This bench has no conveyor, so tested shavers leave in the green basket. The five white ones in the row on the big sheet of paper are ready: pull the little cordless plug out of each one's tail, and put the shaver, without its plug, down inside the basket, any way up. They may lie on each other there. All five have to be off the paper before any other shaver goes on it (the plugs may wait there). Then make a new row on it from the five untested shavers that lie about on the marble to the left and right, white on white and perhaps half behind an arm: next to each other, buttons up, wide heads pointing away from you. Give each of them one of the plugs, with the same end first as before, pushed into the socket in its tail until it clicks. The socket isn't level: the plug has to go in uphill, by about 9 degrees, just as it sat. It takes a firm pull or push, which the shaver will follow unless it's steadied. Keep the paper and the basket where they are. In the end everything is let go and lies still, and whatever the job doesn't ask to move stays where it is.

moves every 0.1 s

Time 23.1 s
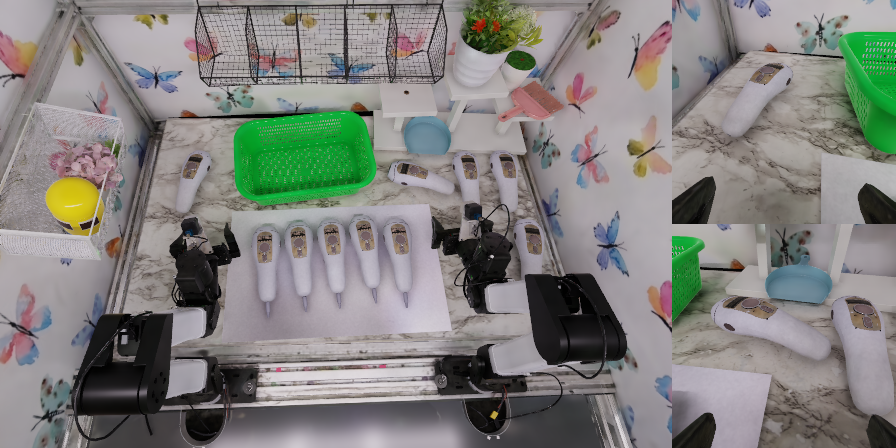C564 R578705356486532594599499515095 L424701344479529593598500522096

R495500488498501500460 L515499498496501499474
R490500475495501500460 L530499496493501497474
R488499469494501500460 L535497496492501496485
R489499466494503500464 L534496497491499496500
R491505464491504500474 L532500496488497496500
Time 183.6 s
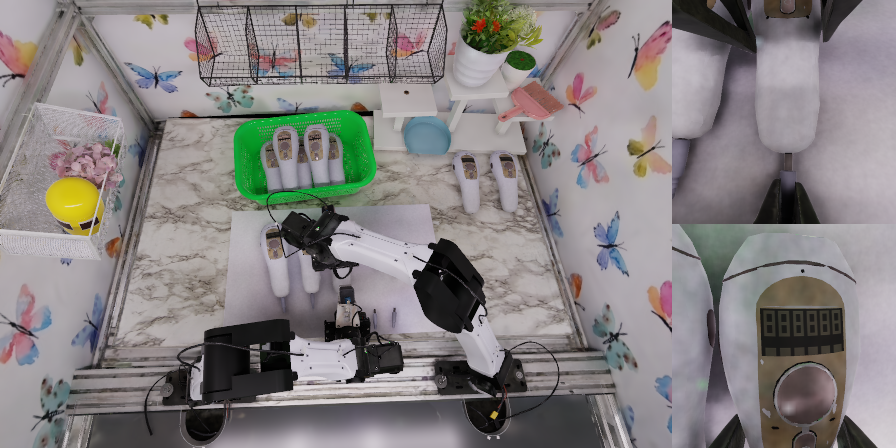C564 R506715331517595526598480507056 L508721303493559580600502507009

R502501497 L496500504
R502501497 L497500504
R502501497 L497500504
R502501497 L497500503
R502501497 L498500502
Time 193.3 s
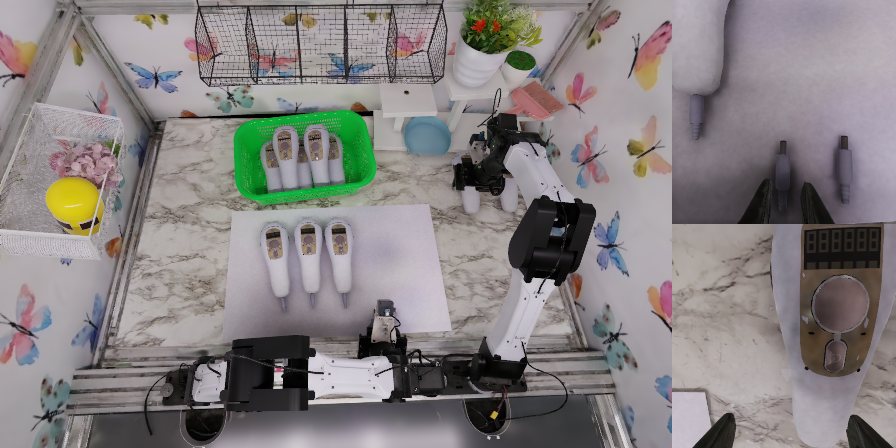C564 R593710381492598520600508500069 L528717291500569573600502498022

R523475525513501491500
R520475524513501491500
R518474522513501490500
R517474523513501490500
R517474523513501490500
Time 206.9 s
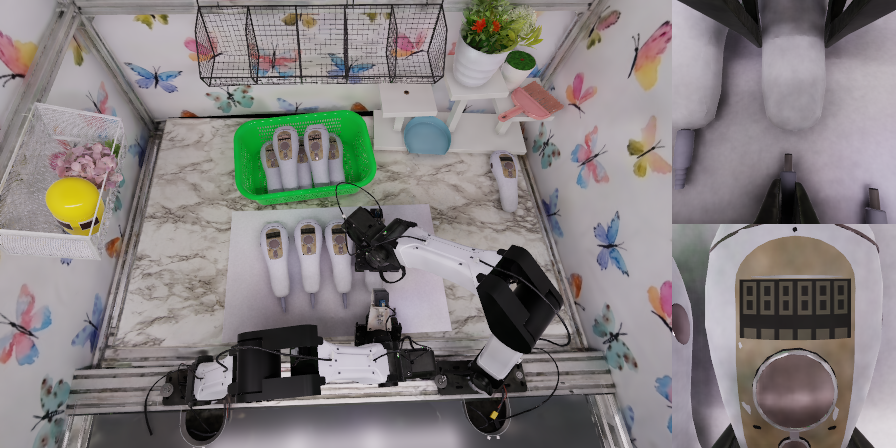C564 R527718330499597523600501500053 L527722300499562579600503500009

R499501499 L506494509508499498491
R499501499 L506494508507499498491
R499501499 L506494506505500498491
R499501499 L506494504503500498491
R499501499 L505495502
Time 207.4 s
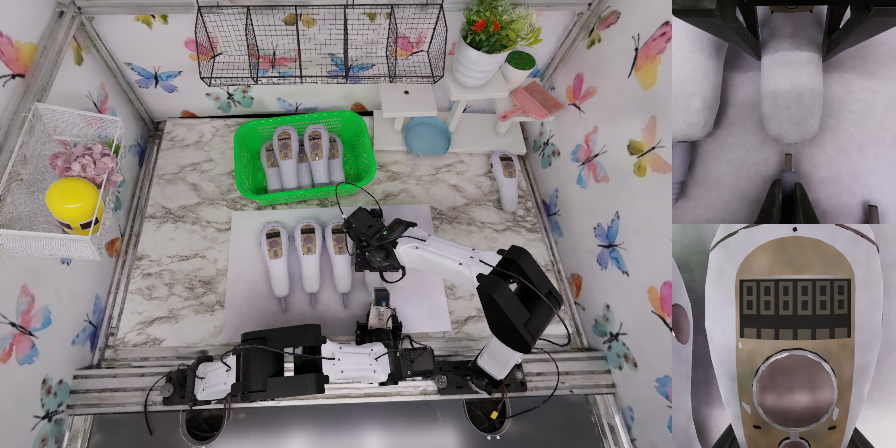C564 R527718330499597523600501500053 L527721303498557582600502500009

R499501499 L504495501
R499501499 L502497500
R499501499
R499501499
R499501499
R499501499 L499500502500502504491
R499501499 L498501504500505509491
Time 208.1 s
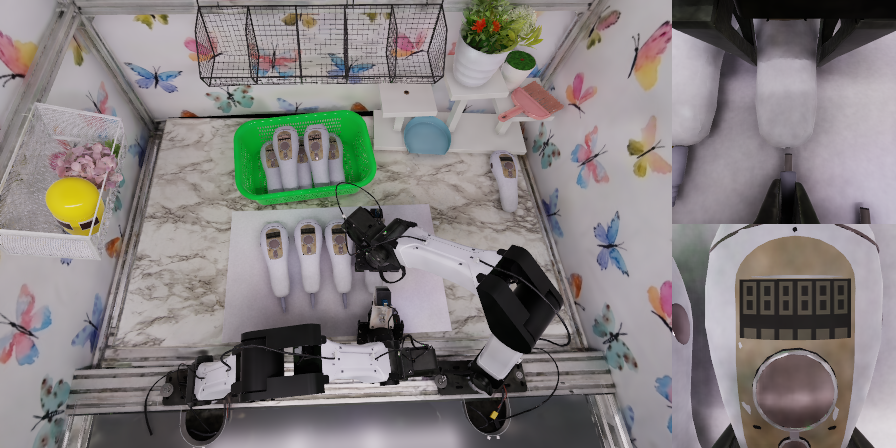C564 R527718330499597523600501500053 L528721303499557582600503499009

R499501499 L498500505500505509491
R499501499 L498501505500503506491
R499501499 L498501503500501504491
R499501498 L498501503
R499501498 L498501503499499501491
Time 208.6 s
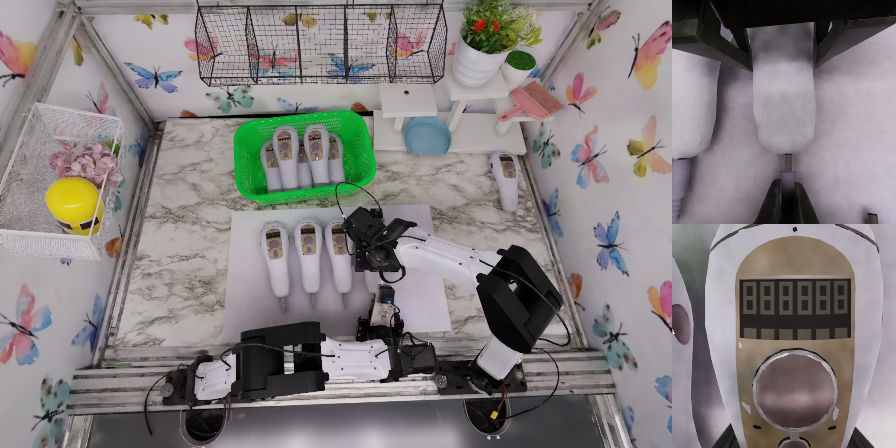C564 R527718330499597523600501500053 L527721304498557582600509496009

R499501498 L497502504
R499501499 L497502505
L497502505
R499501498 L497502504
R499501497 L498502504
R500501497 L498502503
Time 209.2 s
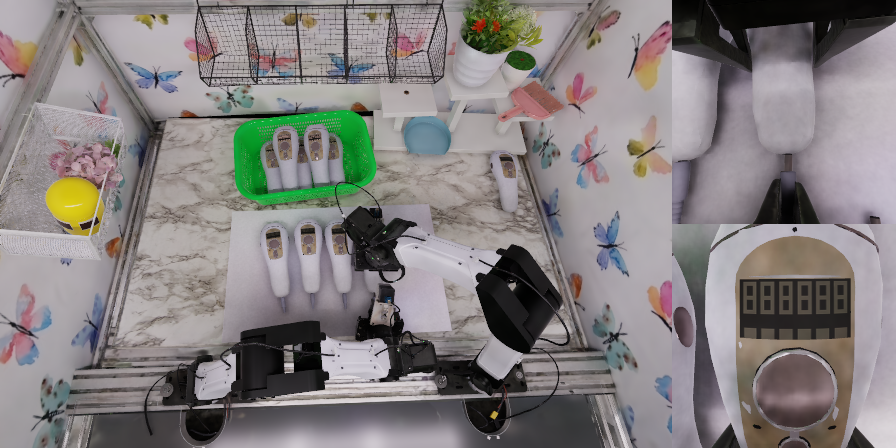C564 R527718331499597524600501500053 L527721304498557582599510496009

R500501498 L498502503
R501501498 L498502503
R501501497
R501501497 L500502498
R501501497 L499501498
R501501497 L499501498
R501501497 L499501498
R501501497 L499501498
R501501497 L499501498
R501501497 L499501498
R501501497 L499501499
R501501497
R501501492497500500490 L498500505502498498491
R501501487494500500490 L498498511504496496491
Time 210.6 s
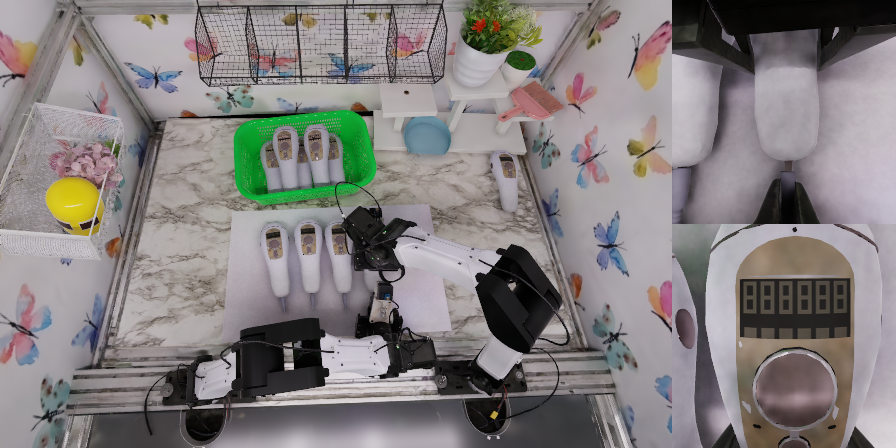C564 R527718331499597524600501500053 L527721306497557582600509497009

R501501484493500500490 L498497514506495495491
R501501482491500500490 L498496518507494494491
R500501481491500500490 L497495520508493494491
R500501479490500500490 L496495521509493494491
R501501478489500500490 L496495521508493494491
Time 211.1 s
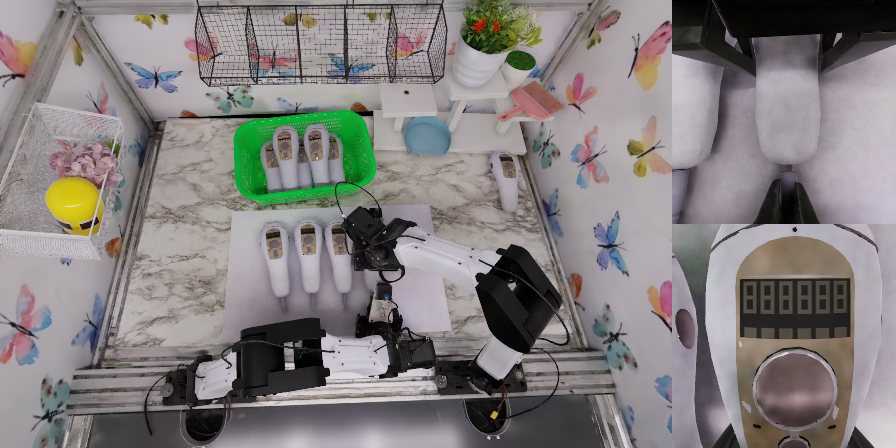C564 R527718331499597524600501500053 L527721307497555583600507499009

R501501478489500500490 L496495521508493494491
R501501477489500500490 L496495517506495496491
R501501477489500500490 L496495516506495496491
R501501476489500500490 L496495516506495496491
R501501477489500500490 L496495516506495496491
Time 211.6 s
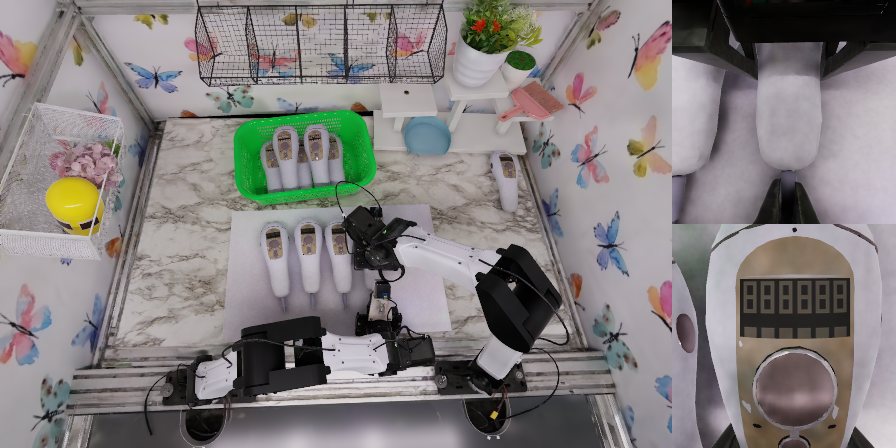C564 R527718331499597524600501499053 L527721308497554584600505500009

R501501481491500500490 L497496513504495497491
R501501485493499500490 L498496511502496497491
R501501488495499500490 L499497509501496497491
R501501489495499500490 L499497508500497497491
R501500492497499500490 L500498506499497497491
R501500495498499500490 L501498504498497496491
R501500498500499500490 L502499502497498496491
R501500499 L502499502497498496491
L502499502497498497491
L502499502497498497491
R501500498 L502499502497498497491
L502499502497498497491
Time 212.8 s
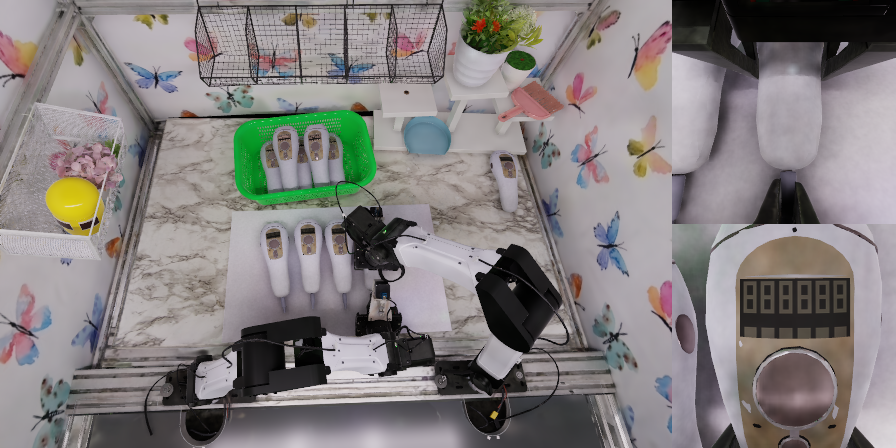C564 R527718331499597524600501499053 L527721308497554584600504501009

L502499502497498497491
L502499502497498497491
L501499502498499497491
L502499502
L501499502
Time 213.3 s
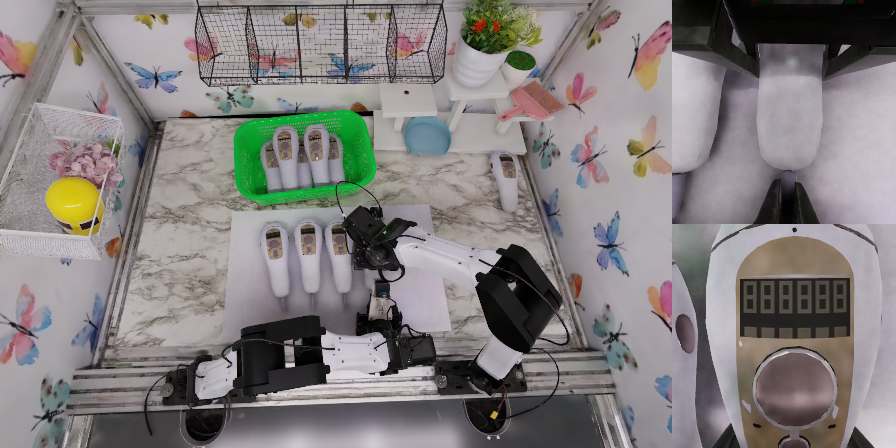C564 R527718331499597525600502499053 L527721308497556583600503502009

hold
hold
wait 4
R501500498
hold
R501497501500500499518 L500499499500500499521
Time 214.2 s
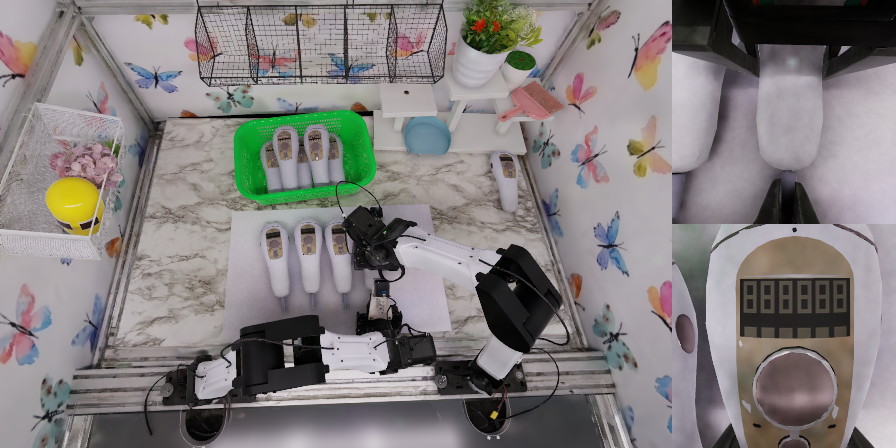C564 R527718331499597525600502499053 L527721308497557582600503502011

R501493503500500499518 L500499496500500499521
R501482502500500499516 L501491488500500500517
R502469508503500499500 L503481477
R503458514506500499500 L512480469499506501500
R505450519508501500500 L521481464496510500500
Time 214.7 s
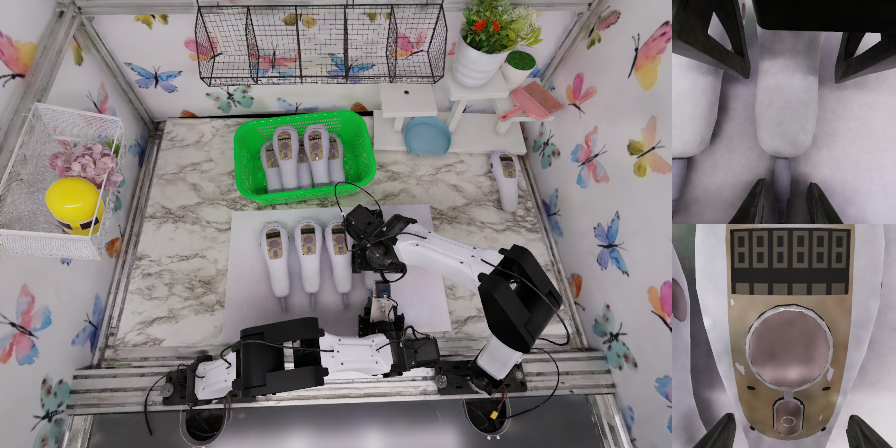C564 R527715328500599516600500500069 L529720304497560580600501503029

R514453523509501500500 L528486462493513501492
R523459526510501500500 L532489462491515502492
R527466527510501500500 L532491465491516502495
R532472530510501500500 L520495474495513504500
R536476531510500500500 L508499483498509505500
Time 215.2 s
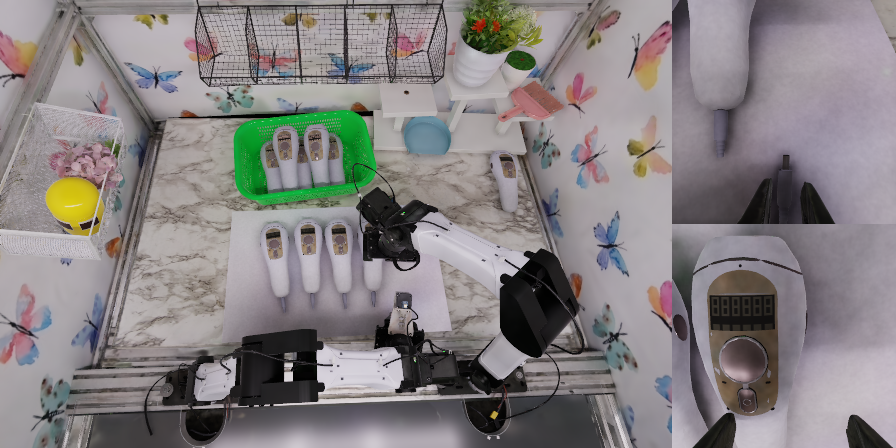C564 R533708332499598518600501499069 L539717295509569572600497491022

R542478533509499499500 L502499489501506505500
R534481527509499498500 L502498490502505504500
R532481529510498498500 L502497491503504503500
R534482529510498498500 L502496492503504503500
R540481533510498499500 L502497493503503502500
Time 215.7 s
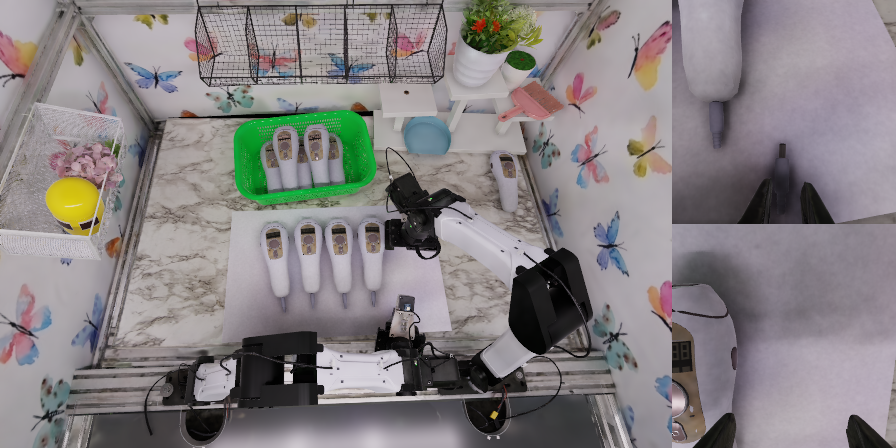C564 R546708338499599517600501498069 L540717293510570571599499487022

R534481531511499499500 L501497497503502502500
R533480531511498498500 L500498501
R534480532511497498500 L499499503
R541480536511498498500 L499500502
R535480533511499497500
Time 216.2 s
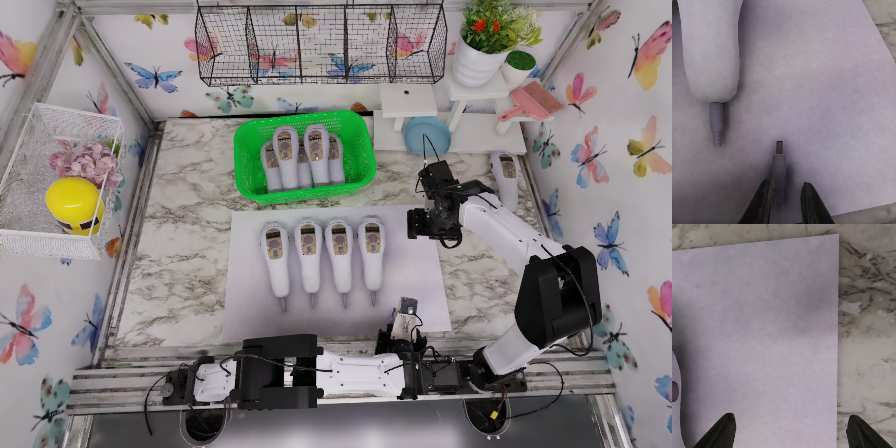C564 R562708346498598517600503496069 L540716292510569572599501485022

R534480535511498497500
R534480538511498497500
R541481542511498497500 L500502500
R537484537510499496500
R536485535510499495500
